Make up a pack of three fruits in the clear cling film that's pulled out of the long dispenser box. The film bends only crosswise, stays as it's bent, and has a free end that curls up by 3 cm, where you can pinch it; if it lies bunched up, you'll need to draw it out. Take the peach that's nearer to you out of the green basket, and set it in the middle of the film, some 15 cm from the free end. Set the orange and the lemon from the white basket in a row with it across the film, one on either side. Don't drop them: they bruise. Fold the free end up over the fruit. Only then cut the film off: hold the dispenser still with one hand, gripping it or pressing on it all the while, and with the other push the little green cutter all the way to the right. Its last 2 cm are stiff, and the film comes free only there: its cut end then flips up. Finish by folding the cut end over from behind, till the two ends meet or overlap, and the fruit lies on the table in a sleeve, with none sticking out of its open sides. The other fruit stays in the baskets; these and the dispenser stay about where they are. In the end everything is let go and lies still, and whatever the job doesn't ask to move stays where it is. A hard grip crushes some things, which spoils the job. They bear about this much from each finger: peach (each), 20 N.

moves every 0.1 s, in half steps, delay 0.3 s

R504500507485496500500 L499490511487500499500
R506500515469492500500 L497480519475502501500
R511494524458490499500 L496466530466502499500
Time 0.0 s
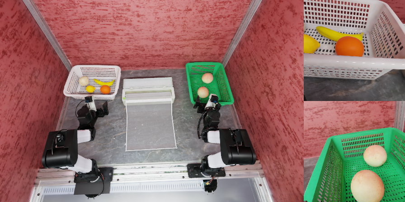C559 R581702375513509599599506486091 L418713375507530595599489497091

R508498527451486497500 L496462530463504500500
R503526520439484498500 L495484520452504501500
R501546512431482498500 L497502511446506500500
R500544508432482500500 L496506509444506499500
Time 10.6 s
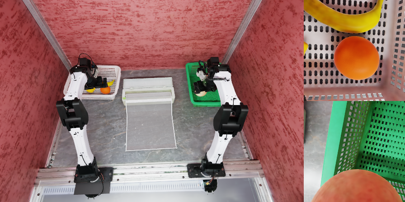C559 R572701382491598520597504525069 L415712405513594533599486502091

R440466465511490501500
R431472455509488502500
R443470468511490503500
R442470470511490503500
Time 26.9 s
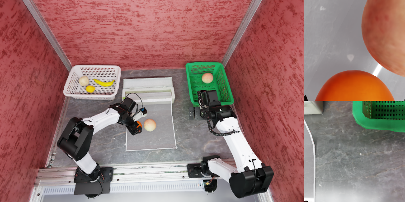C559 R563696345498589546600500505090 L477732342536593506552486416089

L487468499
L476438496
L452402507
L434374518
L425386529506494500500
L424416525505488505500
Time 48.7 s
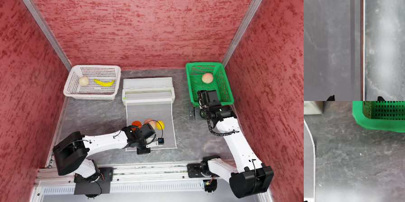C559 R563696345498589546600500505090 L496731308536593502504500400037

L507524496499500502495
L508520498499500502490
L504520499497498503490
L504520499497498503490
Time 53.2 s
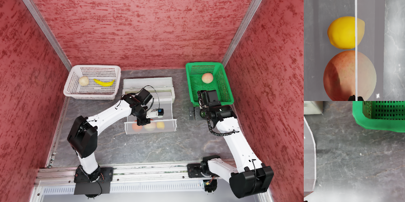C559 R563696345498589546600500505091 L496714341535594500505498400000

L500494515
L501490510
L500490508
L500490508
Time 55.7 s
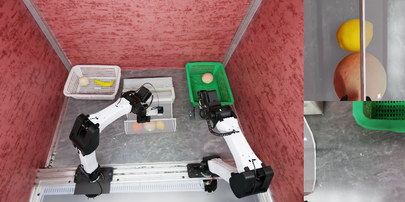C559 R561695345496588547600501506091 L496713345537593500503499400014

R430516532515510502500 L485522542
R431514534517512501495 L473512551
R433512535518512503500 L466494564
R454508529515514502500 L469484554
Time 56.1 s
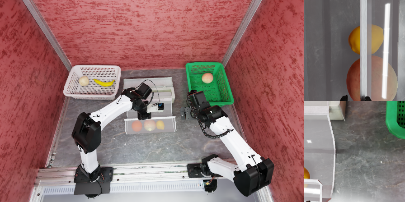C559 R548697347493585551599502511084 L497713350537593501505499400014

R450508530517512501500 L465484545496494499500
R442508531517512501500 L461492532490486501500
R426510533519510503495 L459496532485472498500
R421508537521510502495 L454496536482460497500
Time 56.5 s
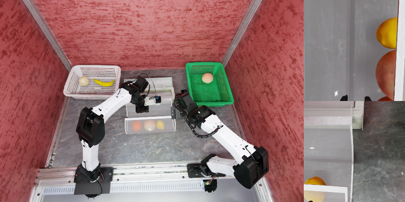C559 R537698351492582557600503509081 L493712361537593504507501400014

R420498541524510506495 L455498533480452495500
R417492546527510507495 L458496535480448495500
R416486548527510509495 L460496536479446493500
R413484547527510509495 L458496537479444493500
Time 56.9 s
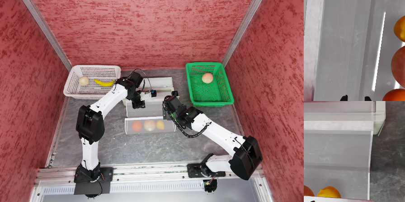C559 R526703353492580560599502510076 L487711367538592505520497402014

R413486545527508507495 L456496537479444493495
R412488543527508507495 L456496537481444493495
R414490541527508507495 L458496537481442493500
R414490541525508508500 L458496537481442493500
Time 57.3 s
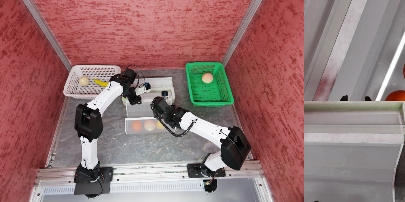C559 R511705358491573567599503511067 L480710375539592509547488413012

R413490539525508508495 L457496541481442493500
R413490539525508508495 L457496541481442493500
R415492536525508508495 L455498540479442493500
R415494536525508508500 L454498538479442493500
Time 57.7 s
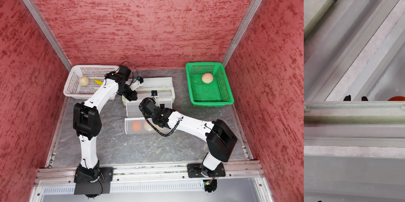C559 R499706362489568573599503511062 L475709380539591512566482427008

R415494536525508508495 L454500538479442493500
R414494534525508508495 L454500538480442495500
R414496532525508508495 L453502540480442495500
R414498532524506506500 L453502540480442495500
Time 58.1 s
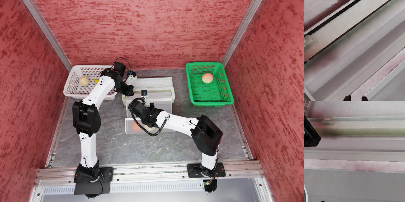C559 R485707366488561578599505512056 L469708387539591517582474449008

R442496522518506503500 L461506525483456499500
R450498520515506502500 L462508521484460500500
R455496519515506502500 L466508518486462502500
R450500520515506502500 L465506522486462502500
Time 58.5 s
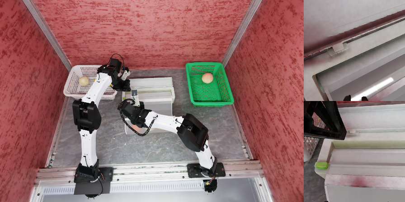C559 R470709371486553584599507512050 L463707395538590521591467477008

R463506510512504499500 L467508515488470503500
R469508509510504497495 L469508515490474503495
R473504508510504497495 L472510510491476505495
R470502511510504497500 L472508512491478505500
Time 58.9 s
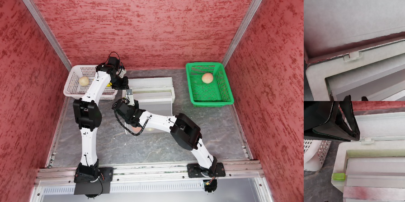C559 R463709374486549586599509511050 L461707399537590522593464493008

R475506507507504496500 L472508512493480504500
R478508504507504496500 L472508510493480504500
R480510503505504495500 L471510508491482505500
R482512503505504495500 L474508509493482506500
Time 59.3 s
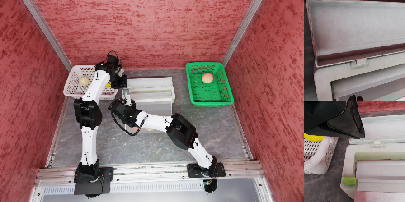C559 R460708375485547587599510511046 L459707400536590523593463500000

R482514503505504495500 L475510509493484506500
R490516501504504493500 L476510503493486506500
R496516499504504493500 L478510502495490505500
R499514498502502493500 L479510500495492505500
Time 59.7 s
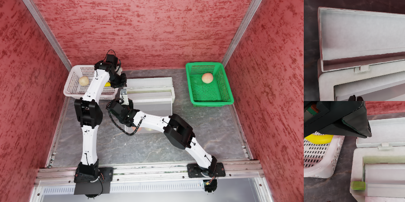C559 R456708376485545588599511511046 L458707402535591523592462508000

R501512498502502493500 L479508500496494507500
R499512498502502493500 L481510499496494507500
R499512498502502493500 L481510499496494507500
R499512498502502493500 L483510499497494505500
